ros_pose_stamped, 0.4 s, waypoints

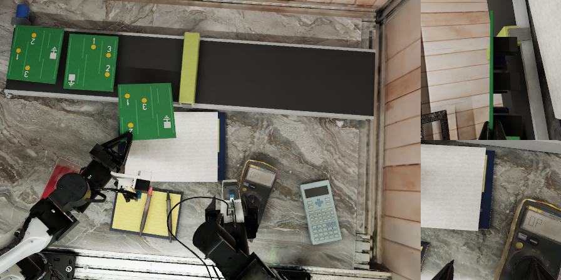R 207 -182 129, 64 8 -77, 13 -99 1, 68. L 337 67 146, 83 -48 -29, -25 15 -96, 3. Camera 252 -144 981, 11 2 -99, 7 -100 -1
right_pose: {position: {x: 0.2067, y: -0.1817, z: 0.1286}, orientation: {x: -0.938, y: -0.060, z: -0.340, w: 0.018}}
right_gripper: {position: 0.0684}
left_pose: {position: {x: 0.3373, y: 0.0671, z: 0.1455}, orientation: {x: -0.399, y: 0.698, z: -0.514, w: 0.300}}
left_gripper: {position: 0.0029}

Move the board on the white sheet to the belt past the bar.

right_pose: {position: {x: 0.2065, y: -0.1815, z: 0.1286}, orientation: {x: -0.938, y: -0.060, z: -0.340, w: 0.019}}
right_gripper: {position: 0.0696}
left_pose: {position: {x: 0.3945, y: 0.0715, z: 0.1607}, orientation: {x: -0.353, y: 0.692, z: -0.561, w: 0.287}}
left_gripper: {position: 0.0000}
